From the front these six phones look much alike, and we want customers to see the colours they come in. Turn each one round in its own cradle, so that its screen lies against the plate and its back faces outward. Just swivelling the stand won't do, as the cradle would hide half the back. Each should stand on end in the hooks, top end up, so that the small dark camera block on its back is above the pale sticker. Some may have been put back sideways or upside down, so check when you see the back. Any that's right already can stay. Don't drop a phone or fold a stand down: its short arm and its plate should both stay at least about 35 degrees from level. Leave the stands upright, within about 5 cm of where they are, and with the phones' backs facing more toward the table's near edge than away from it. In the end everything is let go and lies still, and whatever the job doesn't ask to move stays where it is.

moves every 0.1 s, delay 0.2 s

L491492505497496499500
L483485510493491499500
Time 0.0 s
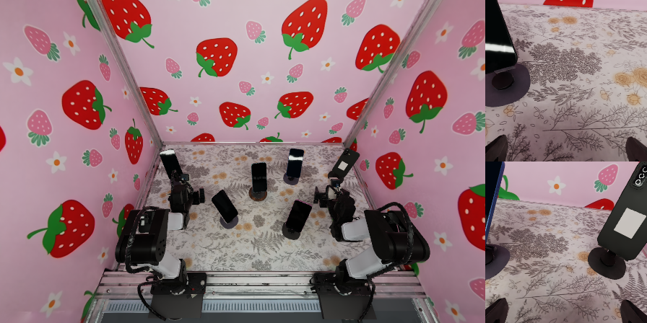C550 R602697373510528595599487494096 L441704377499550586600496504096

L475472518490488498500
L468463522488485498500
L465466519483483497500
L465475513478482497500
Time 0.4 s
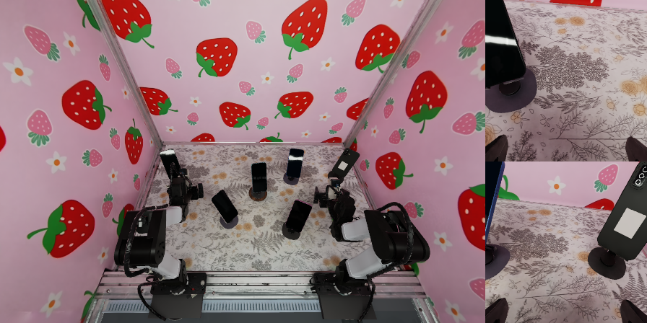C550 R602697373510528595599487494096 L436696384493555583599496511096

L466481510475482496500
L465488507473482496500
L468491503474483496500
L471491499476484496500
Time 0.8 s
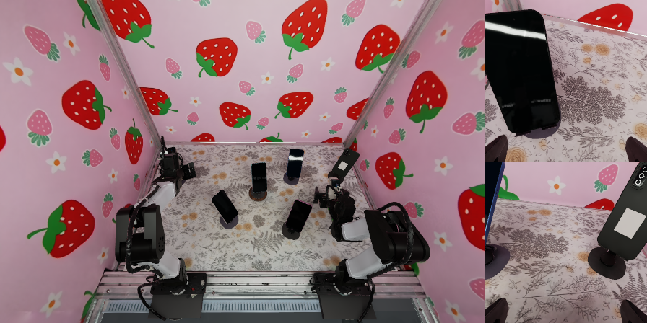C550 R602697373510528595599487494096 L426683395483567572596495527096

L479495495480487497500
L485498493484490497500
L491504489488493498500
L494505489492495499500
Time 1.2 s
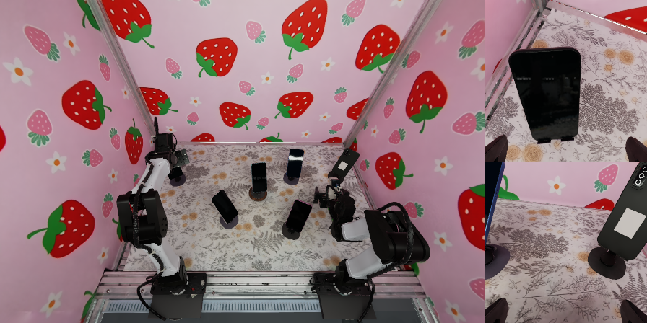C550 R602697373510528595599487494096 L419678399477578559592498539096

L495504490495496500500
L494501494497497501500
L494499496498497501500
L494499497498497501500
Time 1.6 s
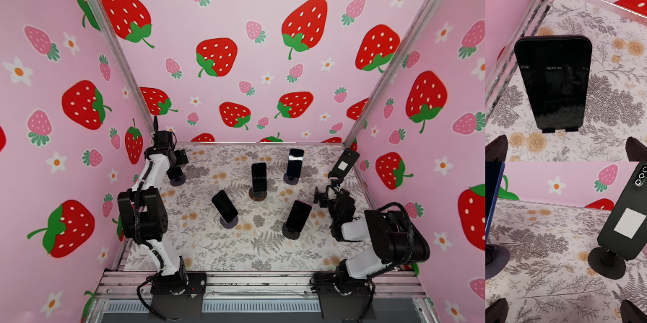C550 R602697373510528595599487494096 L419679397477581553591499541096

L495498498
L497498500
L498499500
hold
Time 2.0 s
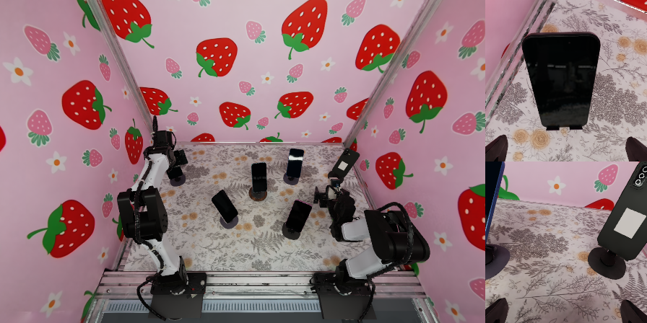C550 R602697373510528595599487494096 L417679396475582552590500543096

hold
hold
hold
hold
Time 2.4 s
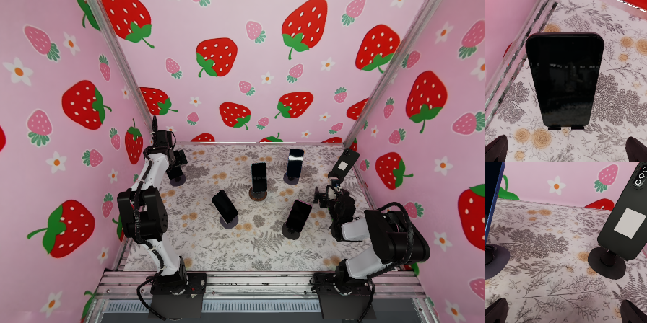C550 R602697373510528595599487494096 L417679396475582551590500543096

L500503503499501498500
L500507506496501497500
L499513510494500495500
L500517512492500493500
L500522511492500493500
L499523510493500493500
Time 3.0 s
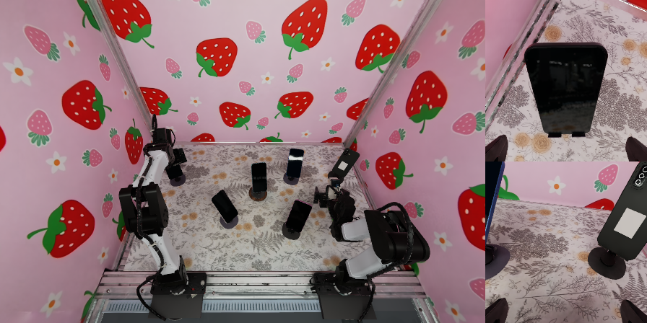C550 R602697373510528595599487494096 L415681400476584548590501544096

L499523511496501495500
L499519512499502496500
L500514512501502497500
L501511512502502498500
